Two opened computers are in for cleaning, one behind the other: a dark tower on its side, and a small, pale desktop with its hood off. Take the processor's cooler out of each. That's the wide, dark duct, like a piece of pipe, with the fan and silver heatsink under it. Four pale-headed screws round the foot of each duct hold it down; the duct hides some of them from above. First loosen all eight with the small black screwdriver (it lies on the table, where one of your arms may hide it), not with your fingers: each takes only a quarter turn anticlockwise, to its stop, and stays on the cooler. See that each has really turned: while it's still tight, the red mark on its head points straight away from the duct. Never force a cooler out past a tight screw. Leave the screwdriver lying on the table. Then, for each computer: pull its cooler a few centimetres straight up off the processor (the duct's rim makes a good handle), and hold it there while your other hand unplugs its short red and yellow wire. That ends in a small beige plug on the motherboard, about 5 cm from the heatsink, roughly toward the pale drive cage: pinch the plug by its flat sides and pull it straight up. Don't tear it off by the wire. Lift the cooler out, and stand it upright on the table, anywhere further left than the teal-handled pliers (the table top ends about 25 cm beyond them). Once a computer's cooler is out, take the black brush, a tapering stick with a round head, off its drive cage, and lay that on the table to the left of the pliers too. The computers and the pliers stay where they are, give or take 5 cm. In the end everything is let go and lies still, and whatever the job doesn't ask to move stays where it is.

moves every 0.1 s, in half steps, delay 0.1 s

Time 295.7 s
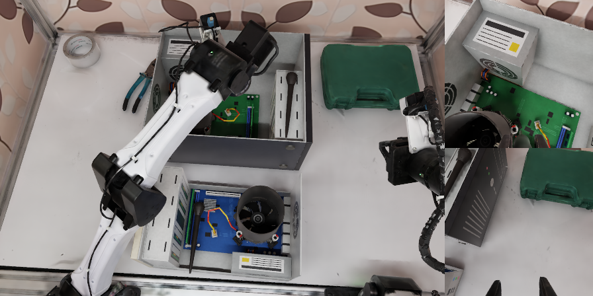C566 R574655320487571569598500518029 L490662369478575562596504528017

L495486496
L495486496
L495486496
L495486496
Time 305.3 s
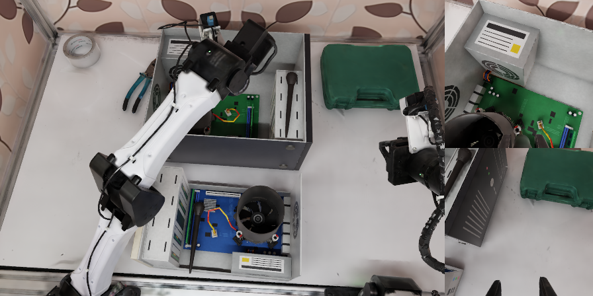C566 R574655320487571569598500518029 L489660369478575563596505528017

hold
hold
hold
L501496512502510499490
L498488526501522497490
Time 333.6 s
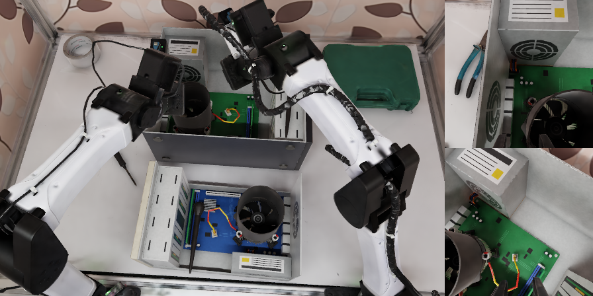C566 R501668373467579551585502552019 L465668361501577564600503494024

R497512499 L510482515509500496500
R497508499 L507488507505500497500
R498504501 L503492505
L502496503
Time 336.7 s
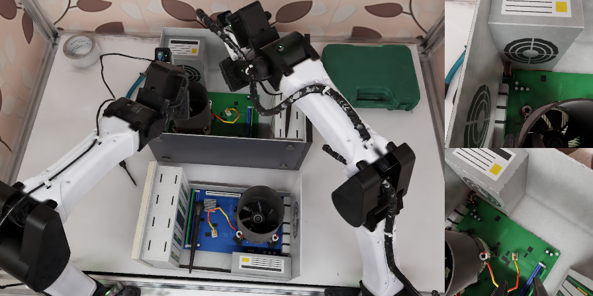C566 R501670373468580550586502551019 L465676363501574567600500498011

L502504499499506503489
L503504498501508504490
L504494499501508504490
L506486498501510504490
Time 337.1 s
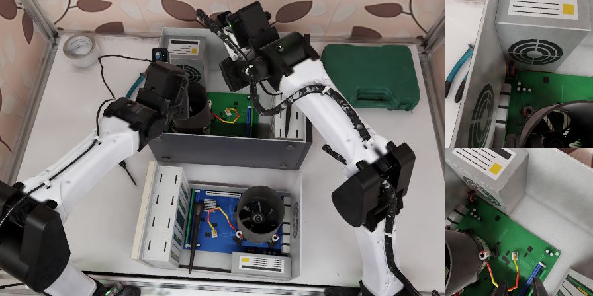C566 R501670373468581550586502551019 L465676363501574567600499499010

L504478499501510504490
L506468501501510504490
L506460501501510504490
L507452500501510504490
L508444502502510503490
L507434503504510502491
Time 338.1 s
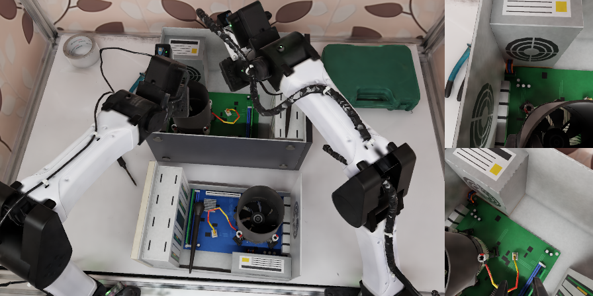C566 R501670373468580550586502551019 L466674362501577564600502495009

L503452508509500496491
L503452508509500496491
L504452509511500495491
L504456509513498494491
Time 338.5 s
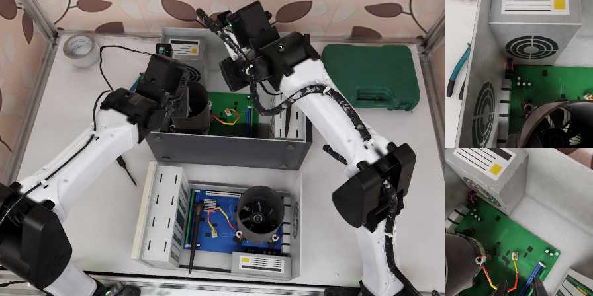C566 R501670373468580550586502551019 L466672362501578563600504494009

L503464508510498493492
L502470506508498494491
L502474506508498494492
L502482503507498495491
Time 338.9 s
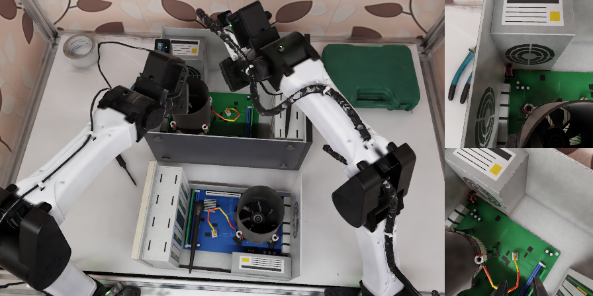C566 R501670373468580550586502551019 L466669363502576565600502494009

L502492503
L501498504
L501502504
L499504503
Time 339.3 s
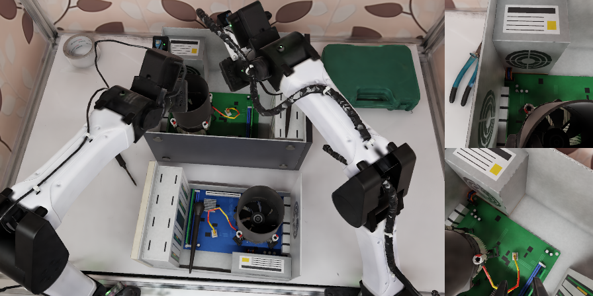C566 R501670373468580550586502551019 L466667363503575566600501494009

L499504503
L499506503
L498506501
L500506500
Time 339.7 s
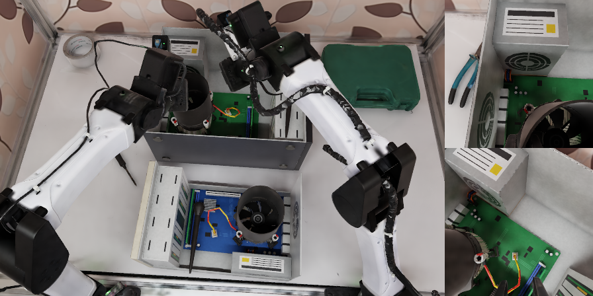C566 R501670373468580550586502551019 L466667363503574567600500494009

L499508498
L499508498
R485532506495500496500 L492508496494500502492
R471562510489500491500 L484508491489500502492
R467594513483500490500 L479508487487500502492
R472630509477502484500 L474506484484500501492
R493648500472502480500 L481504486487502502492
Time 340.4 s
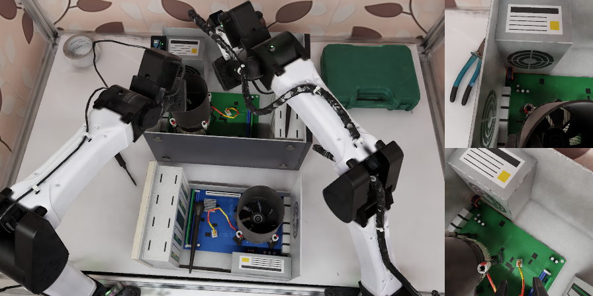C566 R496676374469582548585502553019 L464668363502576565600501496009

R503640501474504484500 L489500488491502501492
R507622500482504488500 L498498489493504500492
R507616500486504490500 L499498491493504500492
R504606502491504494500 L499496491494504499492
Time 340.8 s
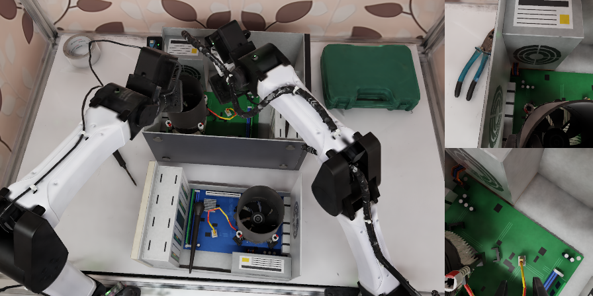C566 R497693372475589539585501553019 L463668362502577563600501496009

R501586509 L500496493494504499492
R499562513 L498498494
R499540513 L497498495
R499526513
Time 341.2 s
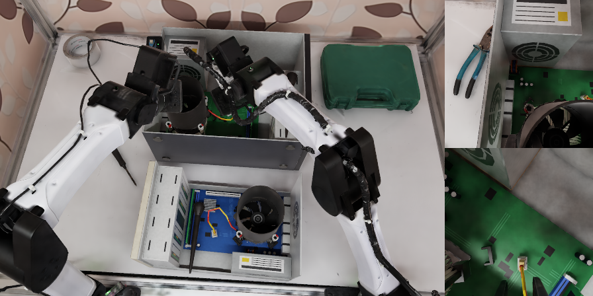C566 R497700372475589538585502552019 L463668362503579562600500495009

R503528508
R505530504495502496500
R506532501495504496500
R506532501495502496500 L501496502
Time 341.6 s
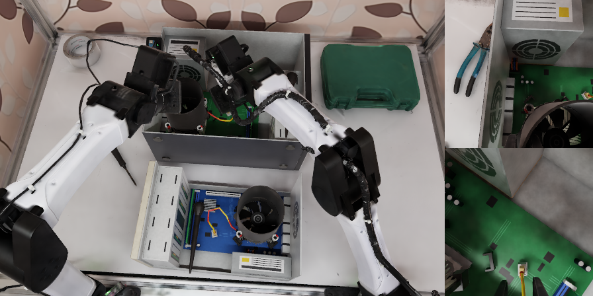C566 R496700373474588539585502552019 L463669361503579561600501494009

R506528501495502496500 L501496502
R506522501 L501496502
R503510501
hold
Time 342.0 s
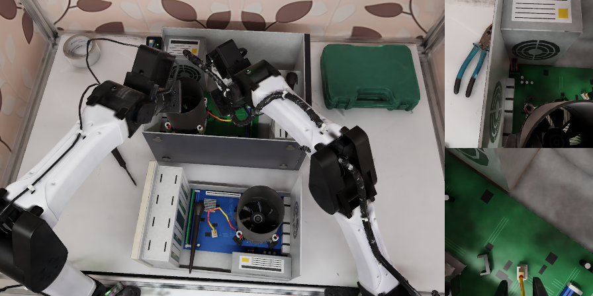C566 R497705373476590537586501552019 L463668361503579561600501494009

R500492500
R501492502
R500492500
R500492500
R500494500
R500494500
R500494500
R500494500
R500494500
R500506500
R502518499
R502528499
R502534496
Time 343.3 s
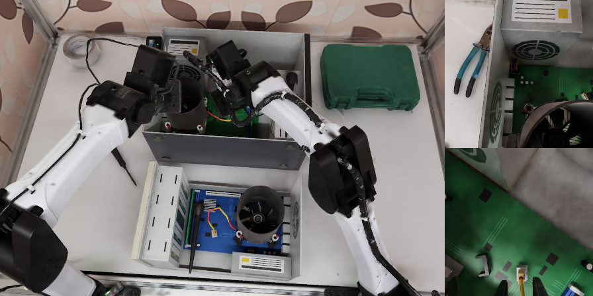C566 R497707372477590537586501552019 L463668361503579561600501494009

R502526499
R499514503
R499510503
R498512501
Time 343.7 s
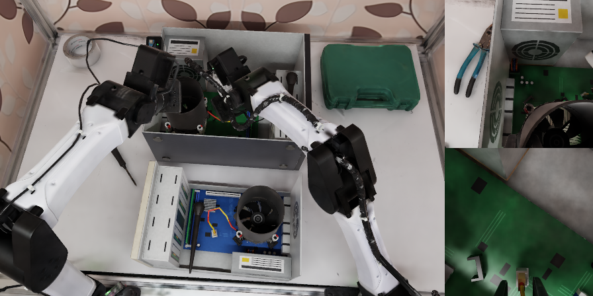C566 R497710372477590537586501552019 L463668361503579561600501494009

R502518499
R502518499
R502512499
R502508499
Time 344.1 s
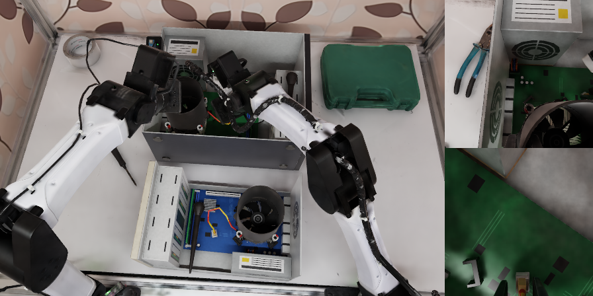C566 R498713372476590537586501552019 L463668361503579561600501494009

R502504499
hold
hold
hold
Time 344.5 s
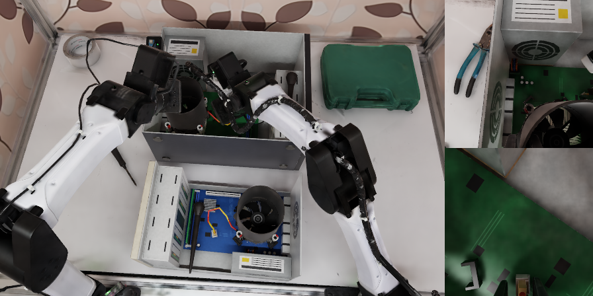C566 R497714372476590537586501552019 L463668361503579561600501494009

hold
R500492500
R500490500503500501481
R500490500503500501481
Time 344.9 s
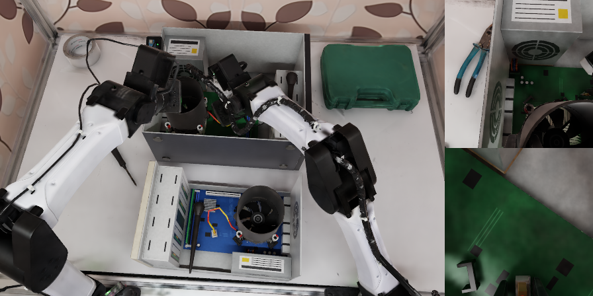C566 R498715372477590537586500551012 L463668361503579561600501494009

R497490499501500502489
R497490499499500503489
R497490499499500503489
R497490499
R497490499
R497490499
R497490499
R497490499
R497490499
R497490499
R497490499
R497490499
R497492499
R497492499
R497492499
R498492501
R498490501501500502514
R498490501501500502508
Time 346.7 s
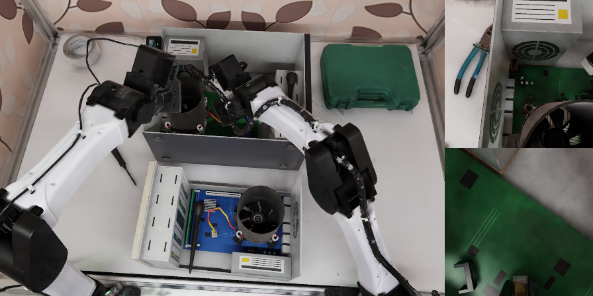C566 R498715372477590537586500551013 L463668361503579561600501494009

R497492502501500502506
R497510507
R504538502498498494500
R506548498497500492500
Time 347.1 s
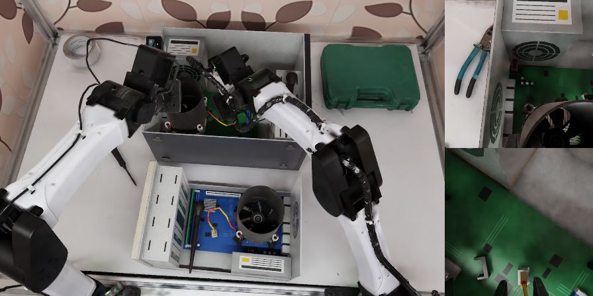C566 R497707372474588539586503551019 L463668361503579562600501494009

R506548498497500492500
R506546498495500493500
R508540497495500493500
R508528497495500493500
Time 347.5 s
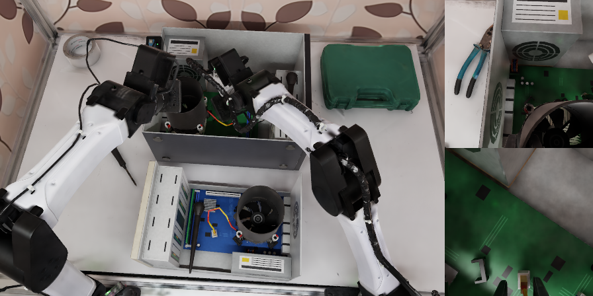C566 R497711372475589538586503551019 L463668361503579562600501494009

R504512499
hold
R503498501
R503498501
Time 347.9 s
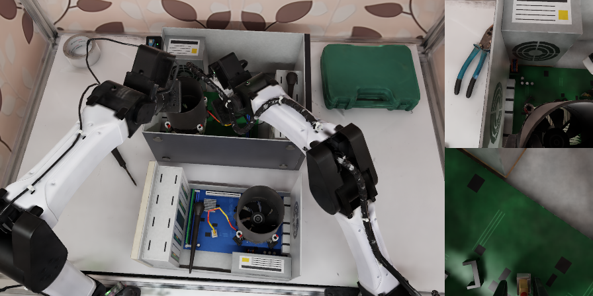C566 R497713371476590537586502551019 L463668361503579562600501494009

R503498501
hold
hold
R499496503
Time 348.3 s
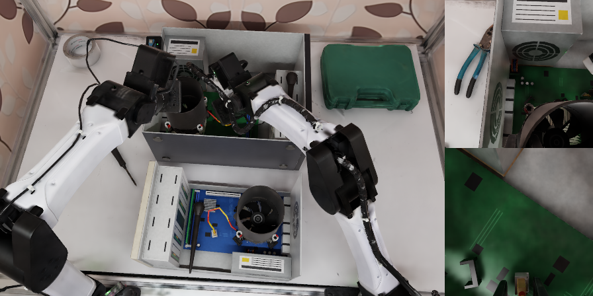C566 R498713371477590537586501551019 L463668361503579562600501494009

R499496503
R499496503
hold
hold
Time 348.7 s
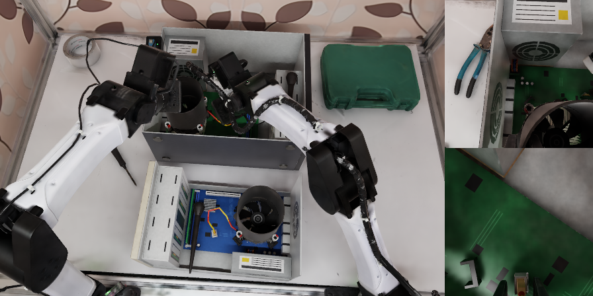C566 R498713372477590537586501551019 L463668361503579562600501494009

R500498500500500500481
R499500498501500502481
R500498500501500502494
R500500500
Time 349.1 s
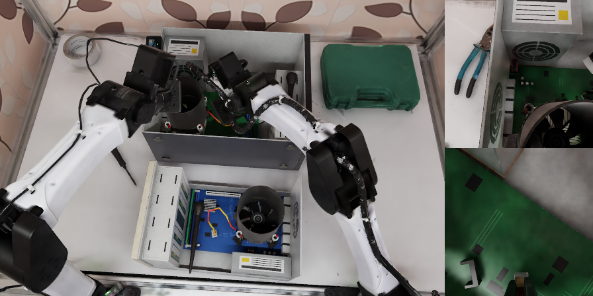C566 R498713372477590537586501551005 L463668361503579562600501494009

hold
hold
hold
hold
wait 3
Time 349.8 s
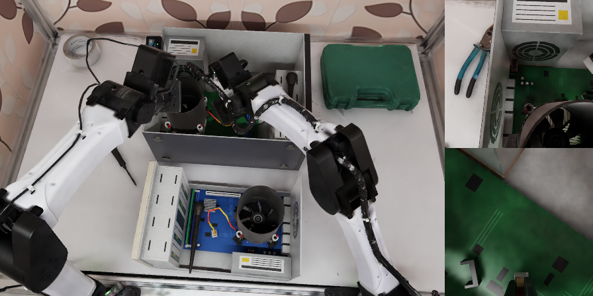C566 R498713372476589538586501551005 L463668361503579562600501494009

hold
R498494501
R498488501
R498482501
R498478501
R498472501
R498466501
R501464497
R504462492
R504462492
R504462492
R503462491
R504464492
R504464492
R503464493
R503464493
R504464495
R504464495
R504464495
R504464495
R504464495
R504464495
R504464495
R504464495
R500466500506500491496
R496468505511500480496
R500468507513500479496
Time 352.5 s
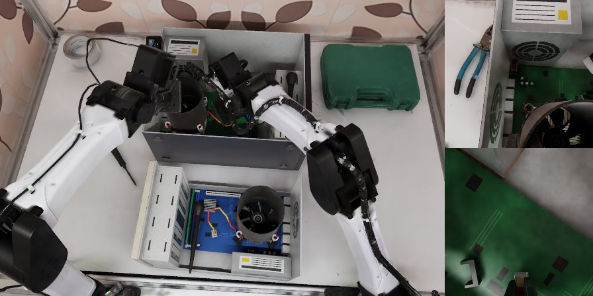C566 R498711371478590538586499551005 L463668361503579561600501494009

R500480507509494489496
R497512507500486500496
R497534509495480506496
R494542509491476511496
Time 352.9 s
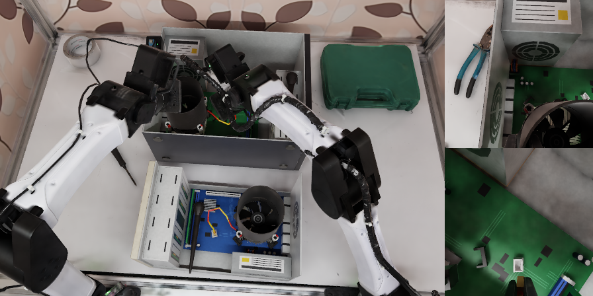C566 R498703371479589540583495555005 L463668361503579561600501494009

R497540507492494510496
R500538500496514508496
R493536497498516504496
R491532504501514504496
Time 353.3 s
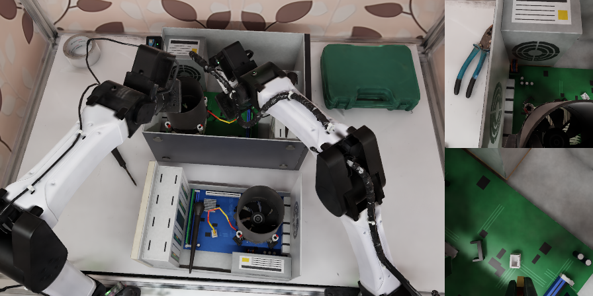C566 R501705369477591536584500554005 L463668361503579561600501494009

R483528511502508503496
R485532513
R485532513
R485532513
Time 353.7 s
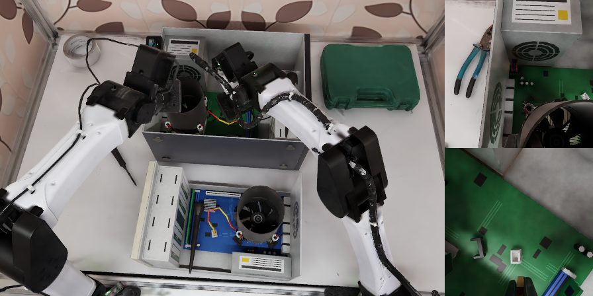C566 R501704369477590536586501552005 L463668361503579561600501494009

R486532512
R488532511
R495534506
R499534503
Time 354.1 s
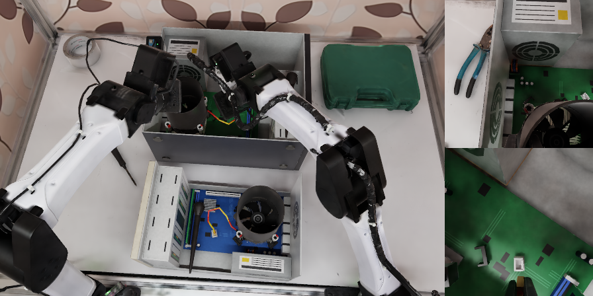C566 R499705371476589539586501551005 L463668361503579561600501494009

R502524499
R503510498
hold
hold
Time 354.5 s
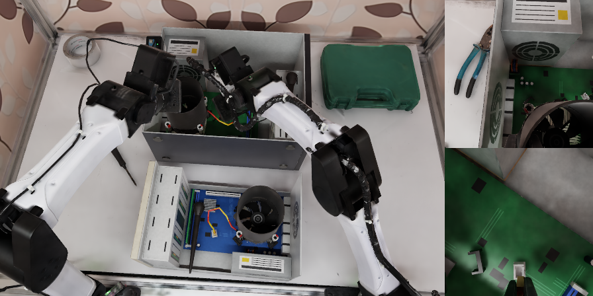C566 R499708371477590538586501551005 L463668361503579561600501494009

hold
R502492499
R502486499
R504482495500500500516
R504480492500500500516
R502438499504500502513
R499396503505500504500
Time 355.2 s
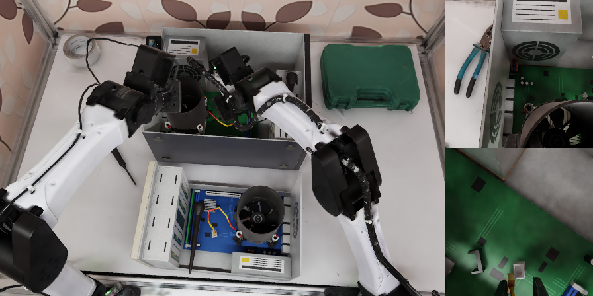C566 R499708371477590537586501551020 L463668361503579561600501494009

R497350509509500506500
R496324515514500510500
R509330503514500510500
R528354488510498508500
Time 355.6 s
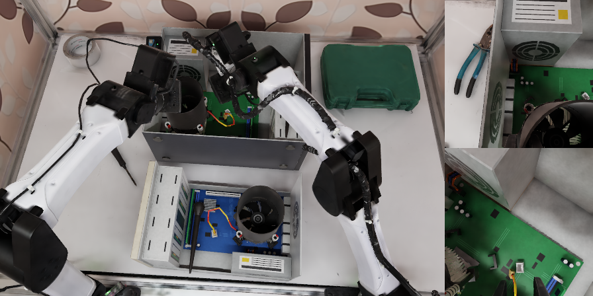C566 R496682376471583547586501551020 L463668361503579561600501494009

R538384467505494504500
R538388452508490504500
R535398435509484506500 L498460494
R527408419511476509500 L499420488
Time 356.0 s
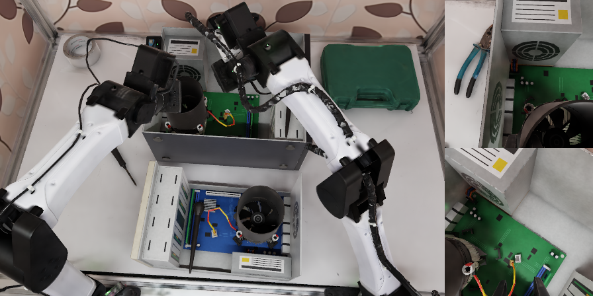C566 R500671371471583547585500553020 L463667361503579561600501494009

R518420403512468511500 L499378488503500501492
R510428394513460513500 L497362488506500501492
R505434383515452514500 L494376485502500503492
R500434372516446516500 L493402483497500507492
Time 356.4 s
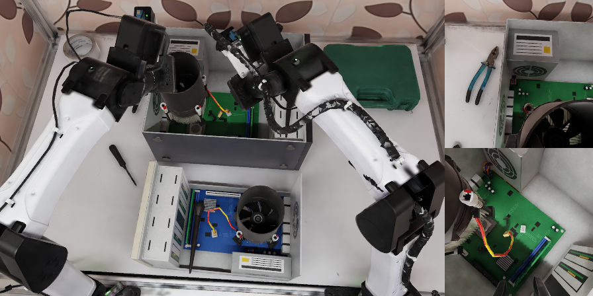C566 R505665354464583542577501564020 L463640362506573569600497494009

R498442366515438514500 L493436486490498510492
R501450366515432514500 L494464495486498512492
R504466367511426512500 L475488495483496514492
R509482363508422512500 L452496494483494514492
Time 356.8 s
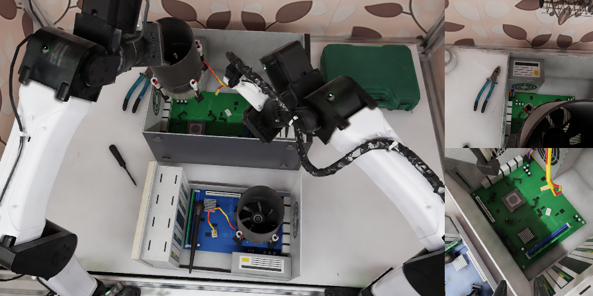C566 R507661333450580533557501582020 L462621360507569572600496494009

R509496368505424511500 L404506488482490512492
R513506370503428508500 L362510490485486510492
R510522394503446508500 L338516487484484508492
R509532414501460509500 L336502476489486505492
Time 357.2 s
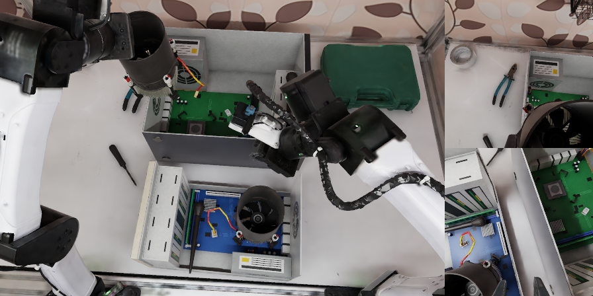C566 R509664315441579516528501596020 L442619358498573569600500504009

R503534437501474509500 L348488475494490502492
R494522456505482511500 L356490480496494501492
R488498475506488513500 L374514506493496500492
R487482485506490513500 L389532532494496499492
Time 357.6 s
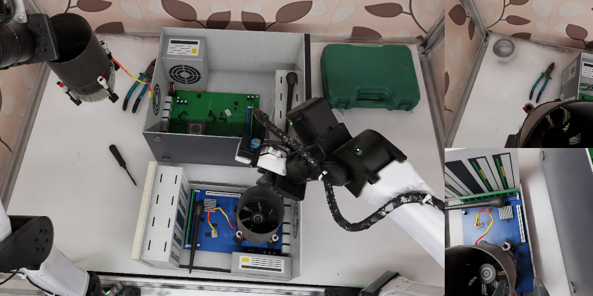C566 R511674307441580510521503598020 L413614353488573568599501516009

R489474491506492513500 L414566573493496497492
R490476490505492511500 L427596613492496496492
R492478488502492511500 L432622645492494496492
R493478486502492511500 L428632658494490495492
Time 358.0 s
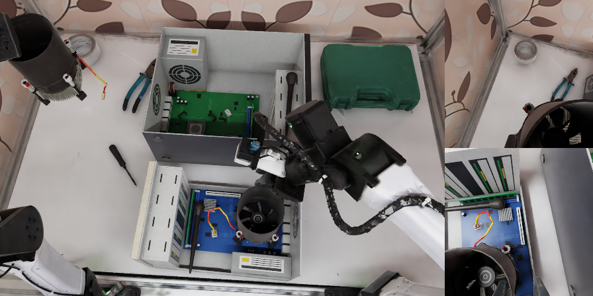C566 R510672308440579511520502598020 L400622361484575565598502522009

R495482486501494509500 L428628650497488495492
R496488491501496504500 L429620638501486497492
R499498496 L443618611501488497492
L456614588502490496492
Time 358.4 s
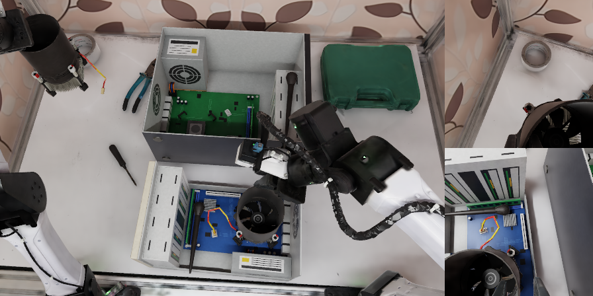C566 R509669306436576511518501598020 L390642380482578560596502526009

R500504500 L463618564501494497492
R500504500 L466630550498494497492
R500504500 L464626539
R500504500 L463610530
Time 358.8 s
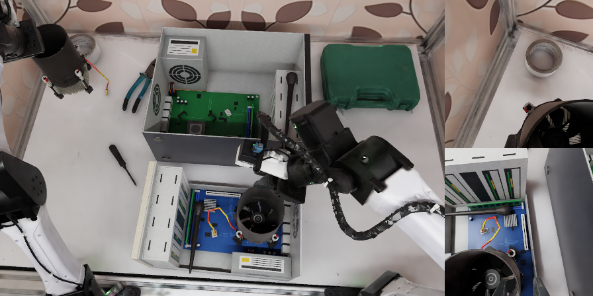C566 R509669306436576510517501598020 L387659385482581556596502528009

L468582527506498498492
R500504500 L472562524509498499492
L480546521509500499492
L488544518507502500492
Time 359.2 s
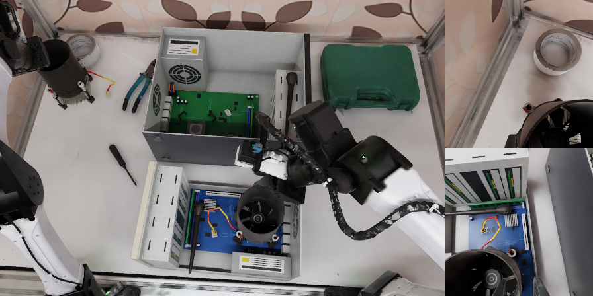C566 R509670306436577510517502598020 L382669387480580557595502530009

L493542512
L497542509
L496538508
L496536505
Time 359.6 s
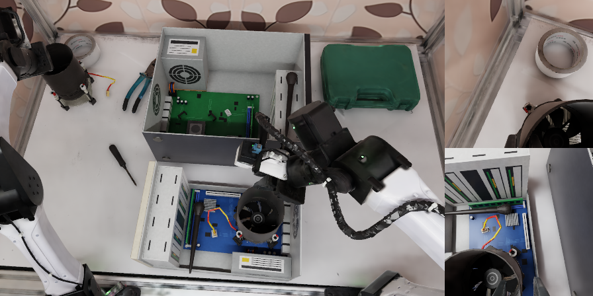C566 R509670306437577509517502598020 L382674388480579557595502530009

L496536505
L497538502
L497528502
L497520502
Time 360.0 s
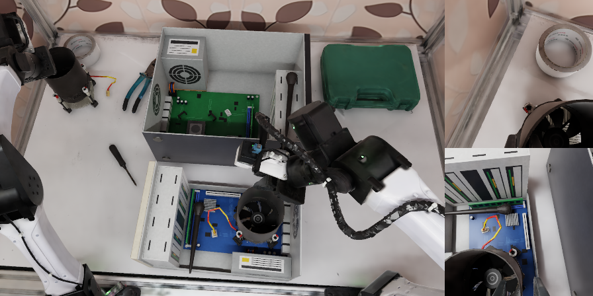C566 R509670306437577509517502598020 L382678388480579558595502530009

L497514502
L497514502
L498516501
L497518499
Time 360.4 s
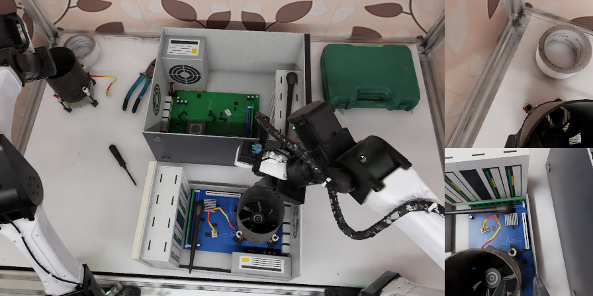C566 R509670306437577510517502598020 L382678389480579558595502530009

L497516499
L497510499
L500510500
L500510500
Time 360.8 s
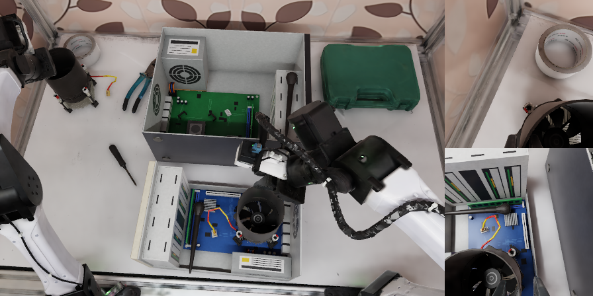C566 R509670306437577510518502598020 L382678389481579559596501529009

L500510500
L500510500
L500510500
L500510500
L500510500
L500510500
L500510500
L500508500
L500508500499500498520
L500508500499500498520
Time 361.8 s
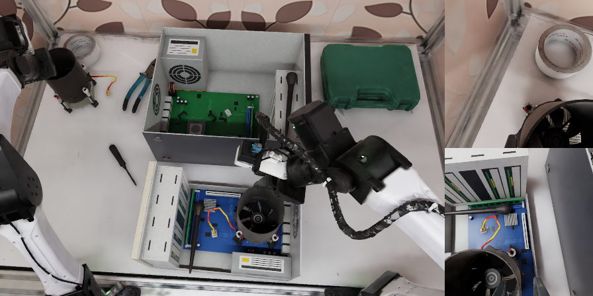C566 R509670306437577510518502598020 L382678389482578560596500529012

L499508498497498499516
L500514490492498498500
L501518487489498498500
L503518486489498498500
